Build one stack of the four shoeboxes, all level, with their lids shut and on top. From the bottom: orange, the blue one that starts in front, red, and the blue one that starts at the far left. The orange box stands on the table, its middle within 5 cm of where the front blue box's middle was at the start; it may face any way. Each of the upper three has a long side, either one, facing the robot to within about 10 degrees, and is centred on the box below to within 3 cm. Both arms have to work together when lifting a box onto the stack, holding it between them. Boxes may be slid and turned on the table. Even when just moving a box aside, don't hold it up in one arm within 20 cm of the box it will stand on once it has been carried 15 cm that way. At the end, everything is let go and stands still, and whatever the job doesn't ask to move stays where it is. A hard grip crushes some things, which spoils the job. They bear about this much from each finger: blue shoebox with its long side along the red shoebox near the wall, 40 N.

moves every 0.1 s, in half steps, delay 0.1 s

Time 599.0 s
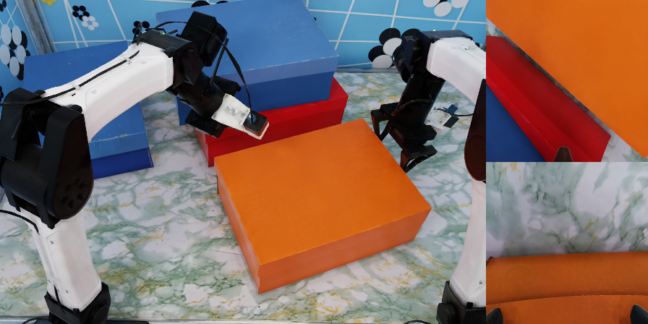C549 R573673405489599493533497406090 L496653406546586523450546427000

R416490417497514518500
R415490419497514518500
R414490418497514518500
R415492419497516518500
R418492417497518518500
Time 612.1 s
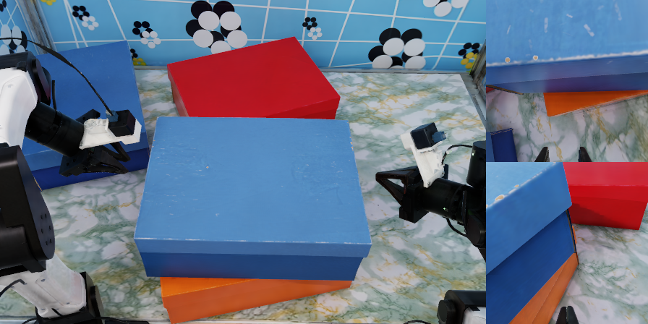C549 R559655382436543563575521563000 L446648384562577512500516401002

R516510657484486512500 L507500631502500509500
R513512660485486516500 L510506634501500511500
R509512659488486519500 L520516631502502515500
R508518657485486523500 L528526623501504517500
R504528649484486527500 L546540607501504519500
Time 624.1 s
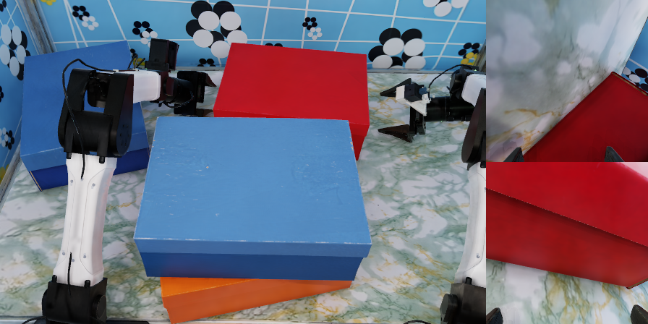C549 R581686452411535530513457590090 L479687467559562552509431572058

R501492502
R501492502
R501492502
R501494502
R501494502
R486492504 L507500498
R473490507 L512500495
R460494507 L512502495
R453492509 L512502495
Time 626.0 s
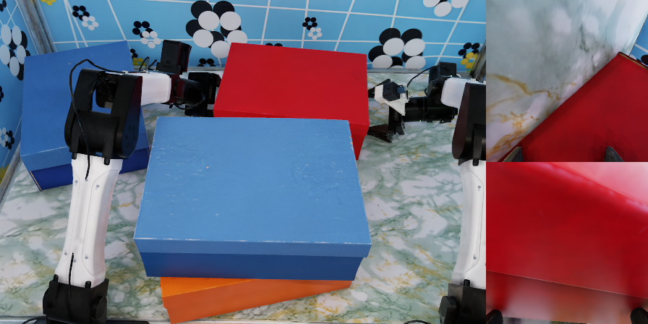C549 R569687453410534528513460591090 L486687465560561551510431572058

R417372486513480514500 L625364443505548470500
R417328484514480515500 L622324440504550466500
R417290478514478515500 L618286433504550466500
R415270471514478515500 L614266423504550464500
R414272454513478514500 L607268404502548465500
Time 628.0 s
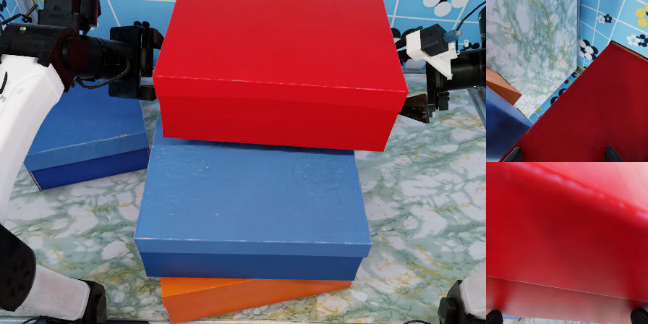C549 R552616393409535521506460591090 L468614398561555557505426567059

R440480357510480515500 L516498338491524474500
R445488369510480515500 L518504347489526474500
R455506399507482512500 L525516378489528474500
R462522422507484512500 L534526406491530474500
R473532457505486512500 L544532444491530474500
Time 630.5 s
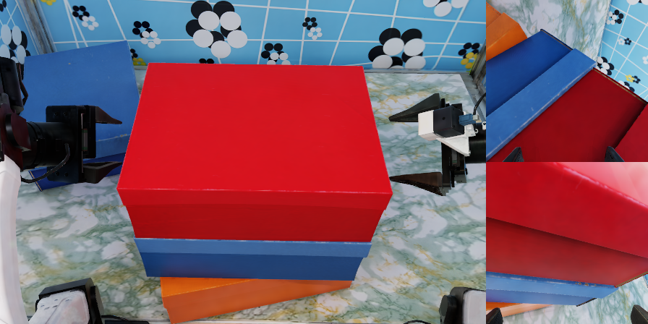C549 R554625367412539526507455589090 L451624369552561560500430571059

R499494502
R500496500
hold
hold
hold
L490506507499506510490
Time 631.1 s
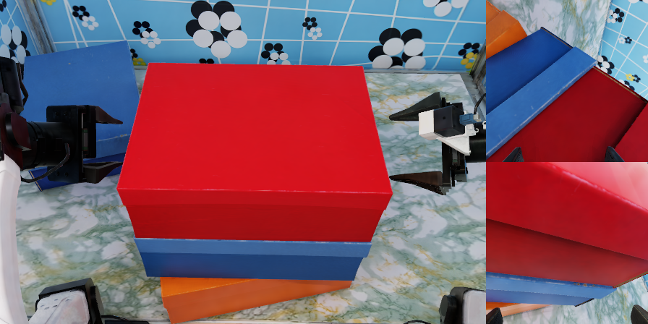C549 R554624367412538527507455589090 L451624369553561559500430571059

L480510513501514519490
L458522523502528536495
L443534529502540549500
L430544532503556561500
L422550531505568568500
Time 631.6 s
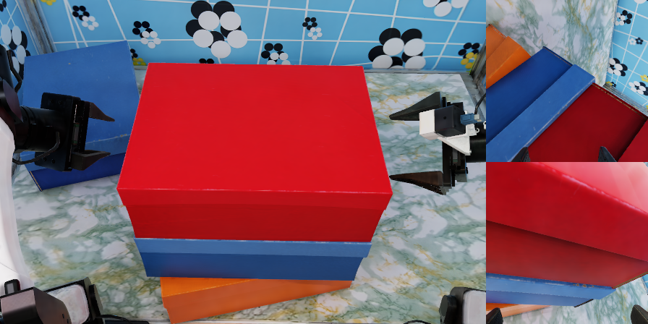C549 R554624367411538527507454589090 L445625375550568553518432571049

L415550527506578573500
L409552525506584573500
L406548520506590573500
L403548519504592570500
L399548518501596567500
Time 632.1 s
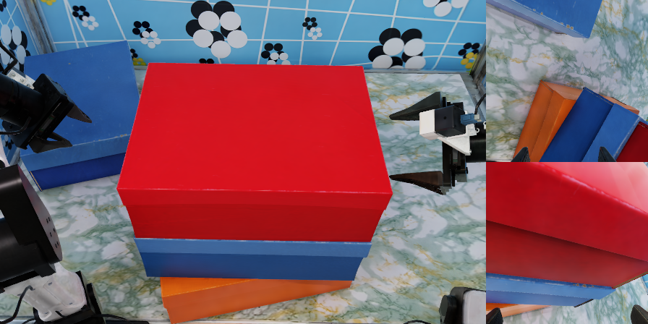C549 R554624367411538527507454589090 L428633385540585535570447549049

L397546518498596564500
L394544519495598561500
L395544517491598560500
L393542516487600557500
L393540516486600556500
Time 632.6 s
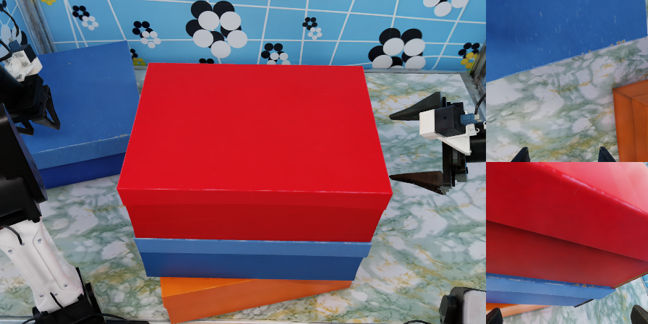C549 R554624367411538527507454589090 L409641394521596520598479499049

L393536516482600553500
L395536517479600550500
L396538520473600548500
L400542523470600545500
L407552527467598542500
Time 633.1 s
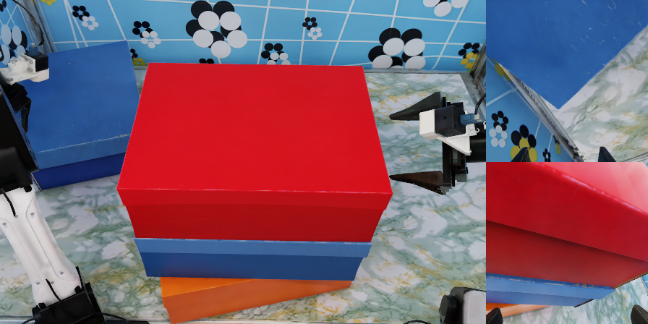C549 R554624367411538527507454589090 L391647402499600506583505444049

L416558531465596540500
L434560533468584530500
L446558534472570523500
L469538522481548515500
L484522512487530509500
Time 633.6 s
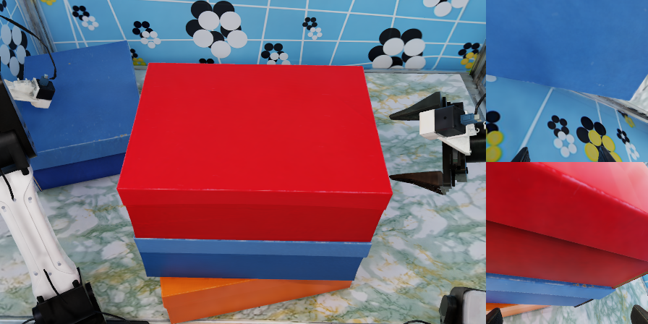C549 R554624367411538527507454589090 L378658409482598496546505411049

L492508500492516506500
L495506496493510504500
L497508495493506504500
L498508493491504503500
L500508494493504502500
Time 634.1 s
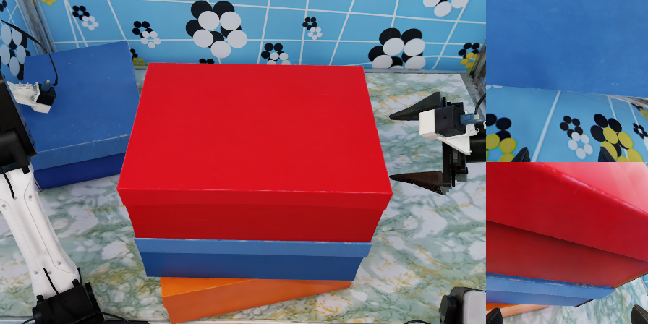C549 R554624367411538527507454589090 L376659410479598496537505407049

L501508496494502500500
L502506494
L504506495
L503502497
L503500497
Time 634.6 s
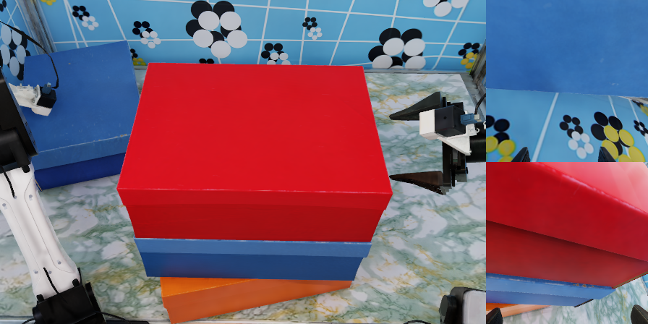C549 R554624367411538527507454589090 L376660410478597494536503407049

hold
hold
hold
hold
hold
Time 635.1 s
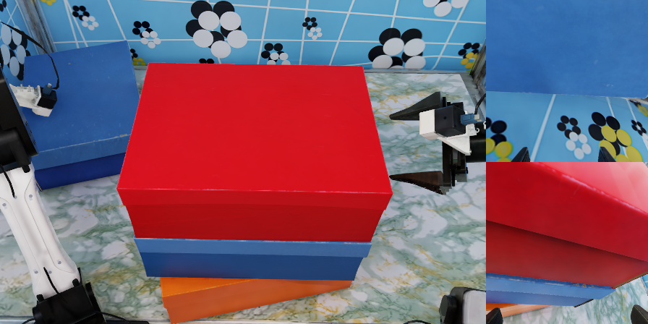C549 R554624367411538527507454589090 L377660409478597494536502407049

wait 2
L497516510496510501500
L492530519494518500500
L495548530499518489500
L500556542506512479500
L511544541509506476500
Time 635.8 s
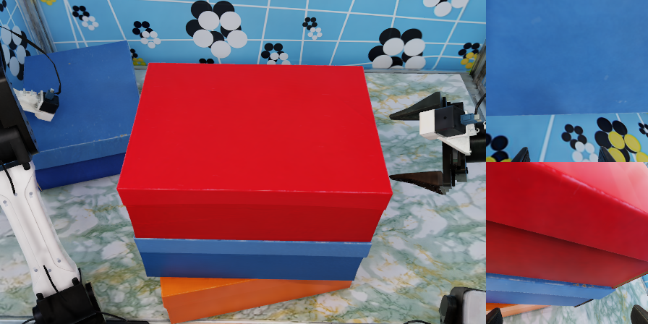C549 R554624367411538527507454589090 L376665411480598491531498405049

L527530537511502476500
L538514520510500480500
L549504510507498483500
L557500498506492487500
L570496489507486490500
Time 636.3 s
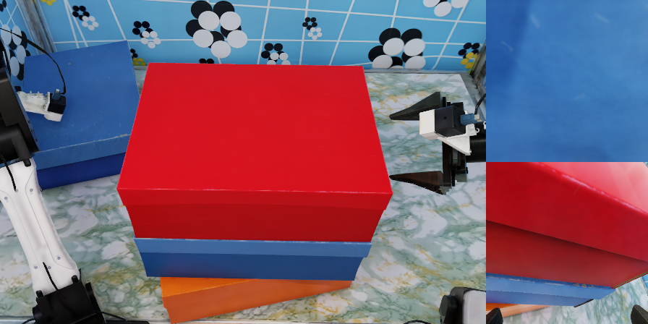C549 R554624367411538527507454589090 L380671415491599493530496405049

L594492486509480490500
L610486488512476489500
L617484493514470489500
L618486495514466489500
L615488500514462489500
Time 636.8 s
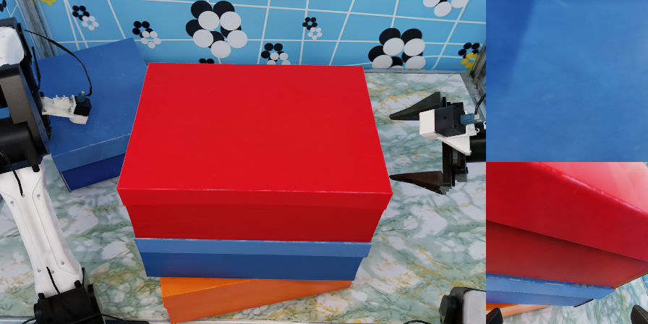C549 R554624367411538527507454589090 L395672411493599492540496409049

L615488505514462489500
L616488509514460489500
L616488511514460487500
L616488517516460488500
L613488521516458488500
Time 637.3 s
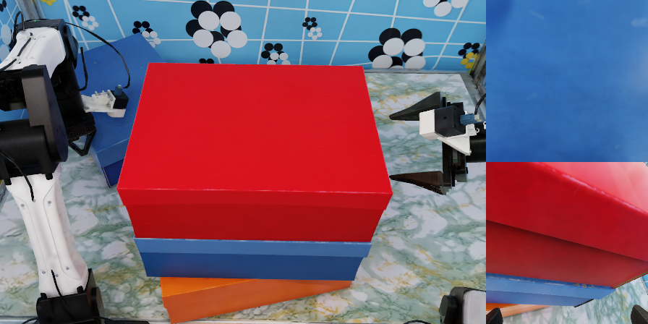C549 R554624367411538527507454589090 L416672412496600494557497418049

L610488528516458488500
L609488534516456488500
L601486540516458488500
L597486547516458488500
L581492549514462489500
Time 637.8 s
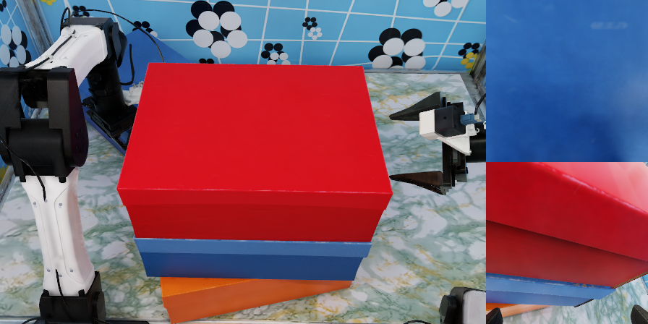C549 R554624367411538527507454589090 L436670415499600498572500431049

L571502544509466490500
L556504537509472490500
L548502535509474492500
L533502524506480493500
L521504514504484495500
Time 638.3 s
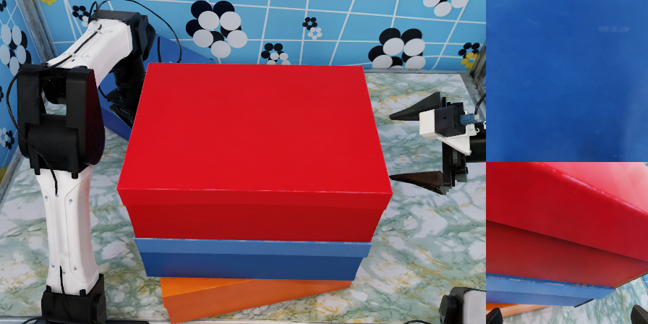C549 R554624367411538527507454589090 L447670420500600500582500443049

L501500496503488497500
L490494485503492497500
L480476477505494497500
L471448477507496496500
L477440487512498495500
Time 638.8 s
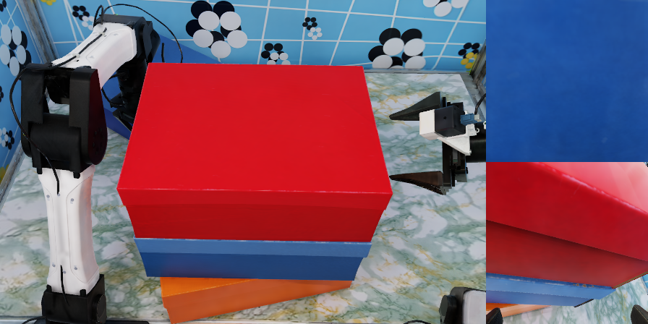C549 R554624367411538527507454589090 L447671418500600497585499447049

L484450491510498495500
L493466496507500496500
L499476498506500495500
L500478500507500496500
L499478502507500496500
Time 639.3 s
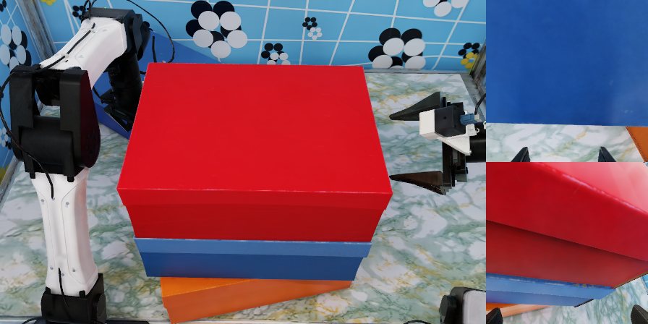C549 R554624367411538527507454589090 L445667416500600499585499448049

L499478502507500496500
L498482501507500498500
L499488502
hold
L499504502
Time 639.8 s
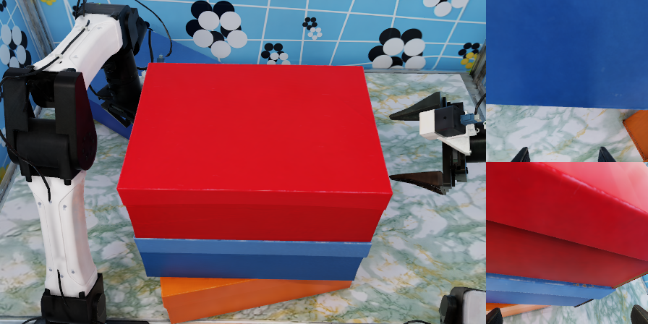C549 R554624367411538527507454589090 L445664416502600502585499448049

L499506502
L499504502
L499504502
L499506502
L499504502
L500504500
L500504500
L500504500
L474492509505506504460
L451482519511510505460
L413464549524522511470
L389446580537532515491
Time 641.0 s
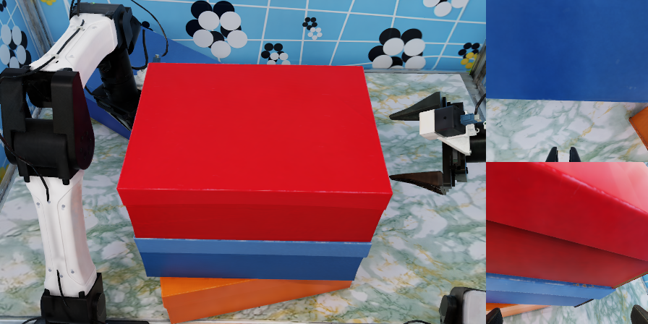C549 R554624367411538527507454589090 L440663417502600503584500446005

L381436615548540520500
L386442633553546524500
L394458646551548525500
L401474652550550527500
L403484659550548527500
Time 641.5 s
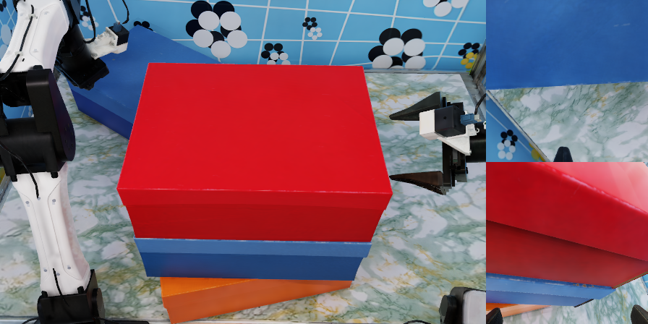C549 R554624367411538527507454589090 L417652438495594533570527434000

L406484664555550527500
L414498666555550527500
L419514668554552528500
L444534640545548526500
L466544615536544521500
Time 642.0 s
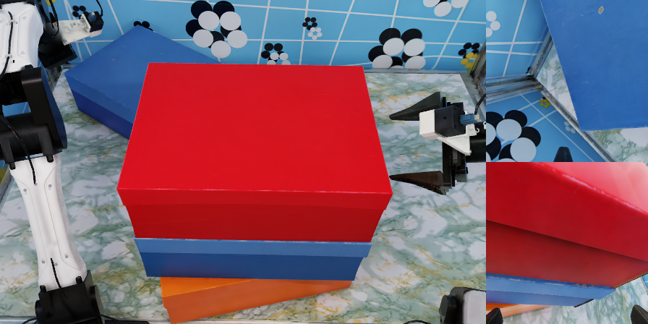C549 R554624367411538527507454589090 L397654465494580560546556431000

L489524574525532514500
L502496551521522508500
L505480533517512505500
L503476526513508504500
L502486521512504501500
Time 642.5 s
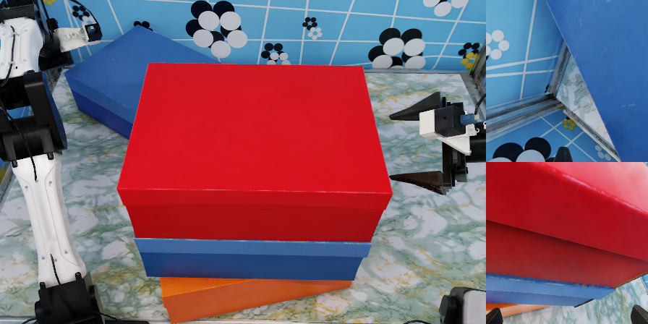C549 R554624367411538527507454589090 L394660474498574567531564430000

L503490518510504501500
L502502513
L502508507
L503512503
L502514501
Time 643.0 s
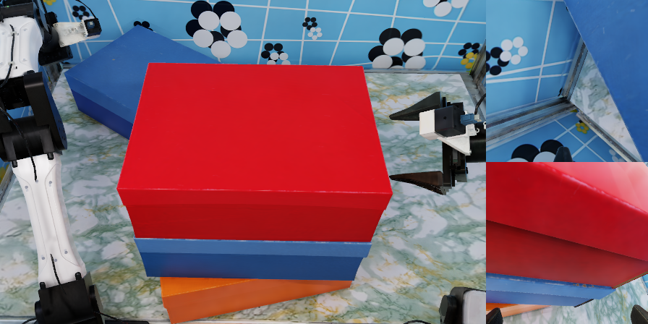C549 R554624367411538527507454589090 L394656477499570571529568433000

L501514498
L501514498
L501510498
L501504498
L502500499
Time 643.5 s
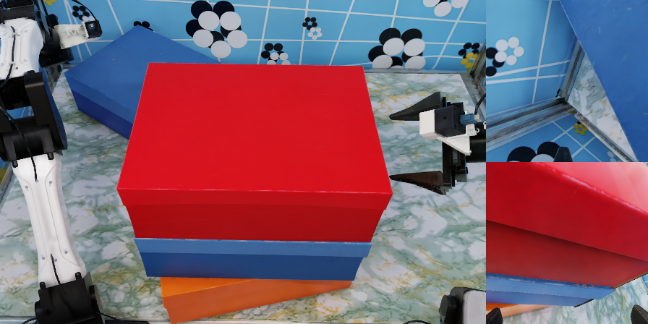C549 R554624367411538527507454589090 L394658477499571571530568433000

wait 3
L497518510501506502500
L496536520503514505500
L505552520501518504500
L508556515499520504500
L511536505501514504500
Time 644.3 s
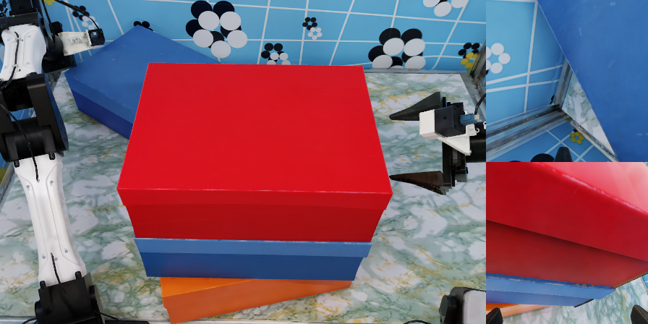C549 R554624367411538527507454589090 L394665479503572570525567430000

L513520500505510504500
L515522492500506500500
L521526479490506497500
L524540469481506494500
L530556461474506490500
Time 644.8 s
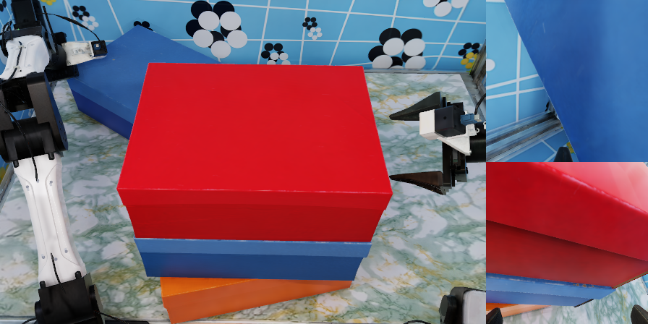C549 R554624367411538527507454589090 L394670480504570572522569431000

L537570452468506488500
L542584443462508487500
L547596439458508486500
L552608430453508482500
L560614418447510480500
L566618405444510479500
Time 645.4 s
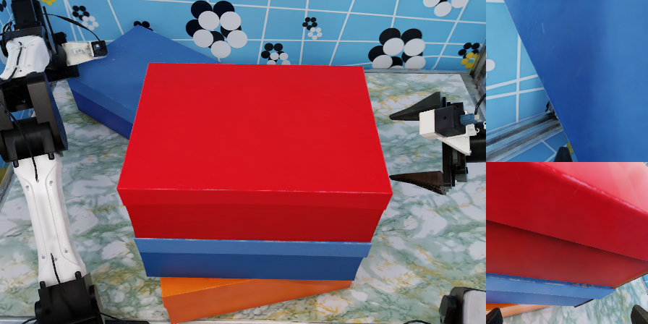C549 R554624367411538527507454589090 L394670480504569572522569432000

L576612389442510479500
L582606376439512480500
L585592373441512482500
L586578377446512484500
L590566378451514488500
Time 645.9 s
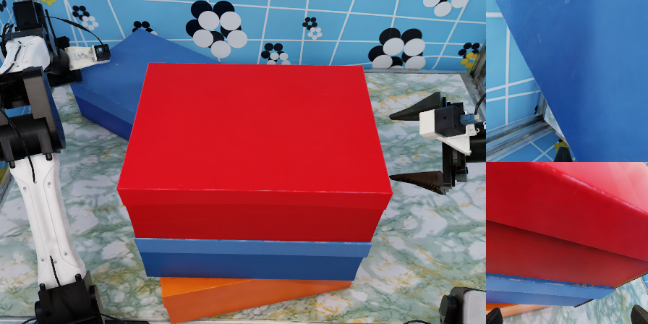C549 R554624367411538527507454589090 L399670473507573568523566428000

L591554381455514489500
L599546383459516492500
L602538386462518493500
L608528388466520494500
L612520389470522495500
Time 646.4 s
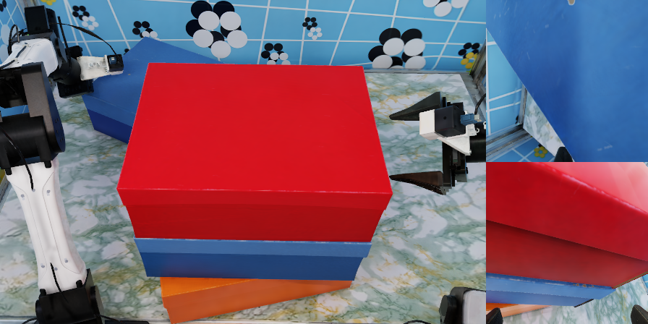C549 R554624367411538527507454589090 L412669458513577562519559422000

L615520394472522496500
L615520398472524496500
L606522410474522496500
L595520419476522495500
L579518429480518496500
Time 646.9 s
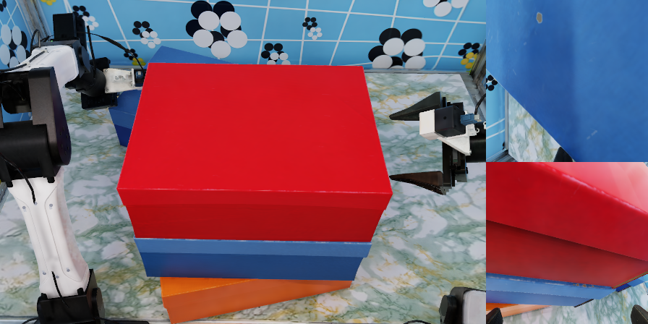C549 R554624367411538527507454589090 L428668447519581556511555417000

L571516435482518497500
L556508445484514497500
L543500454488512499500
L512494466492508500500
L487492473494506500500
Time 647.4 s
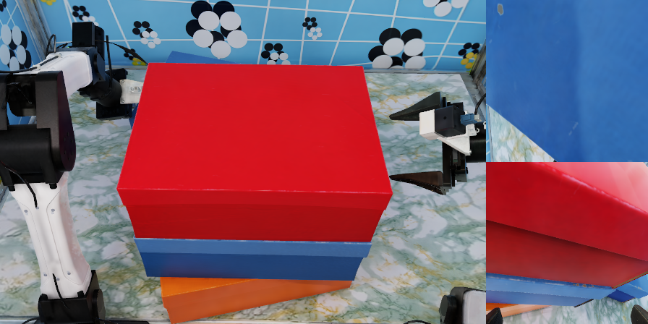C549 R554624367411538527507454589090 L436672441522584550506550414000

L469480478494504500500
L459466484494504498500
L465462490
L482464499
L500478494
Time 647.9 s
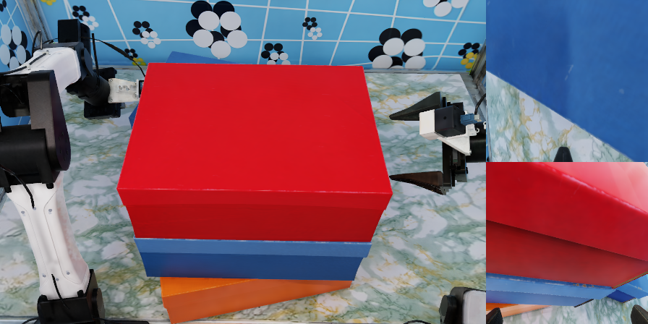C549 R554624367411538527507454589090 L431670440522585548505548413000

L504484493
L506482495
L505482497
L502482499
L502486499
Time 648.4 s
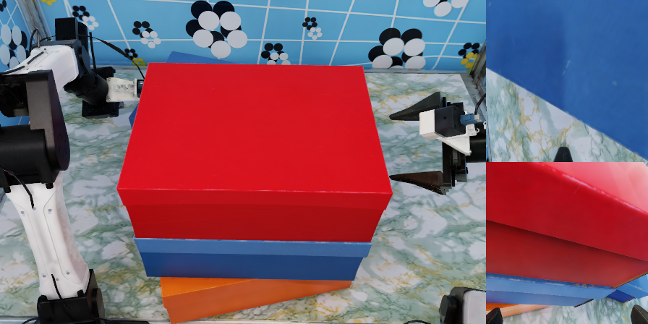C549 R554624367411538527507454589090 L431669439523585547504547412000

L501490498
L501492498
L500492500
L499492502
L499492502
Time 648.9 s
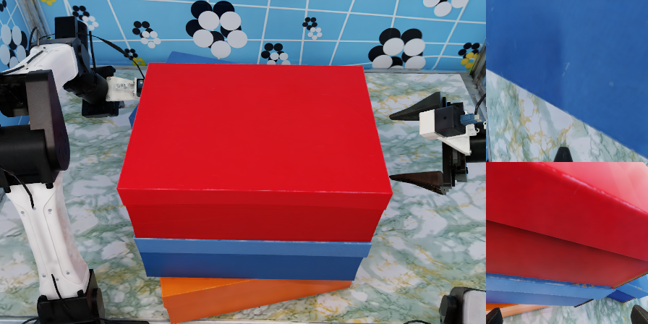C549 R554624367411538527507454589090 L431669438524585546503547412000

L499492502
L499492502
L499492502
L499494502
L499496502
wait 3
R508516523499502498500 L498502508501498490500
R516534544499504496500 L496504513502494478500
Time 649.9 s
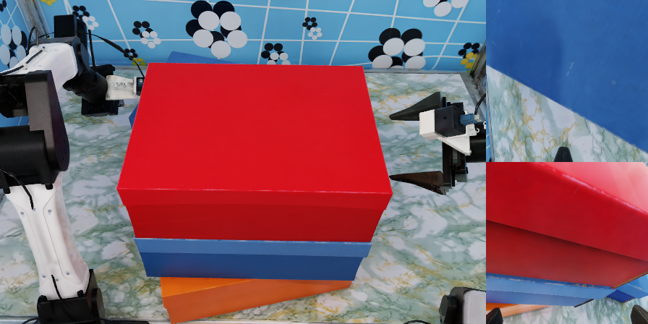C549 R554624367411538527507454589090 L431668439524585547503547412000

R524564582497506497500 L493510525504490457500
R529588608494510498500 L488520534505484441500
R524602630494510500500 L492534541502484428500
R519604641496512501500 L501548546501486419500
R511604647499510502500 L514554546500488416500
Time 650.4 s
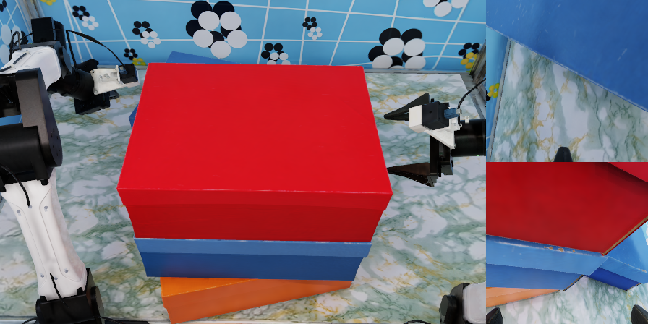C549 R558639383412538528511460591090 L428666444542573554523549416000

R503604647501510502500 L520550545500490416500
R492600641503508503500 L525550543497492420500
R483596635503510505500 L525552543495494424500
R469584620503508505500 L522552538491498431500
R457574610503508505500 L520552533490500436500
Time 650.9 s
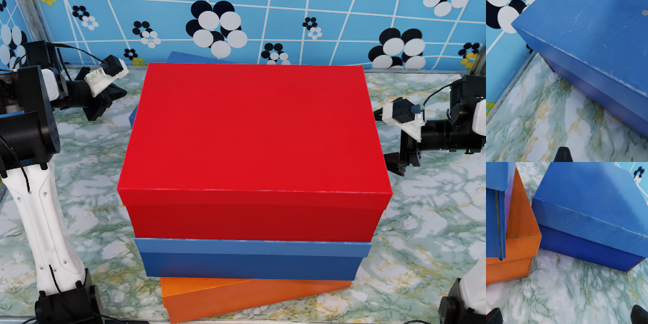C549 R558662408412537529517468593090 L430672453566547559548534419000

R448562597505510504500 L515548527488502442500
R446554591506510500500 L511540526490504449500
R447546582509512498500 L509532526492506456500
R446544576509512497500 L508530523493506460500
R449540573511514497500 L507530519492508464500
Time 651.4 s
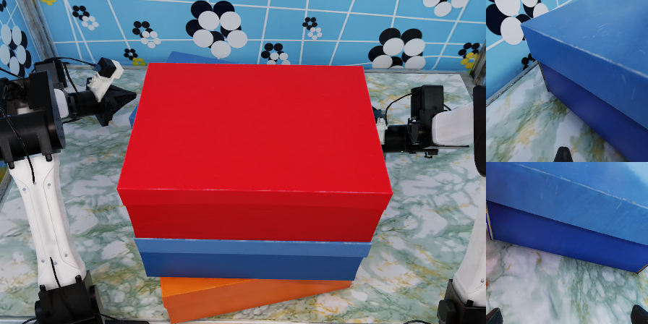C549 R548677420412537530519471594090 L434678459578527556555512417000

R451534569511514497500 L508534515489508467500
R457528562511514499500 L507536512490508472500
R460524559511514499500 L508536509488508476500
R474510546510512501500 L507534504491506483500
R485500537510510501500 L504532499493504490500
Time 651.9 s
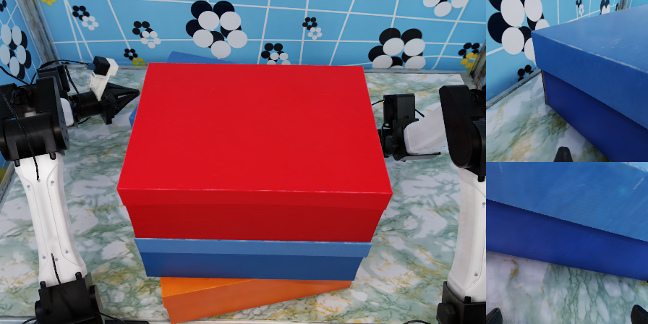C549 R539686428414537534523469592090 L435679462584515552552500415000

R493492529508506500500 L503532497493502494500
R495494524508506500500 L501534496495500496500
R496496520506504500500 L501536498
R495498517504504499500 L501538498
R494500513 L501536496
